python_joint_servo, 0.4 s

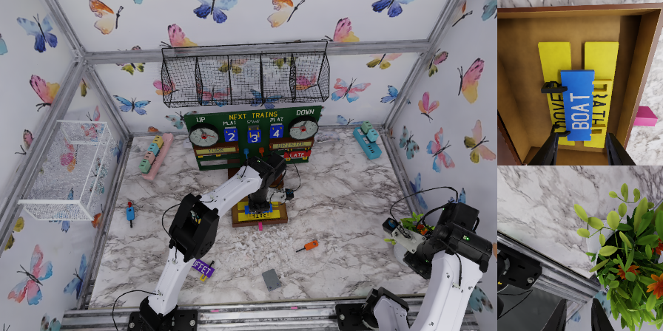R joints -36 52 58 -83 4 -77, 114 -398 188, 16 -18 -97, 62 -75 24, 25. L joints -42 132 114 -70 -3 45, 348 10 64, 7 2 -100, -100 -5 -7, 44. Camera -89 36 945, 57 0 -82, -3 -100 -2
right.servo_j([-0.635, 0.902, 1.015, -1.447, 0.062, -1.336])
right.gripper.move(0.025)
left.servo_j([-0.728, 2.310, 1.995, -1.218, -0.053, 0.788])
left.gripper.move(0.044)

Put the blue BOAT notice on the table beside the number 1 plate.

right.gripper.move(0.026)
left.servo_j([-0.726, 2.330, 1.938, -1.124, -0.055, 0.789])
